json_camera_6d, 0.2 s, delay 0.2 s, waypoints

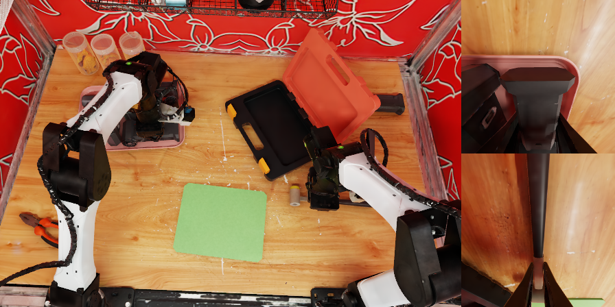R 219 117 860, 1 43 90, -7 90 -43, 16. L -208 -63 932, -1 43 90, 8 90 -42, 49. Camera 852, 2 -41 -91
{"right": {"position": [0.219, 0.117, 0.860], "rotation": [0.997, 0.062, -0.041, -0.073, 0.899, -0.432], "gripper": 0.016}, "left": {"position": [-0.208, -0.063, 0.932], "rotation": [0.997, -0.064, 0.047, 0.078, 0.902, -0.424], "gripper": 0.049}}

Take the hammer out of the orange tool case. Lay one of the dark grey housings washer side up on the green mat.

{"right": {"position": [0.218, 0.112, 0.840], "rotation": [0.997, 0.056, -0.048, -0.071, 0.903, -0.423], "gripper": 0.036}, "left": {"position": [-0.206, -0.077, 0.897], "rotation": [0.996, -0.068, 0.052, 0.083, 0.903, -0.422], "gripper": 0.008}}
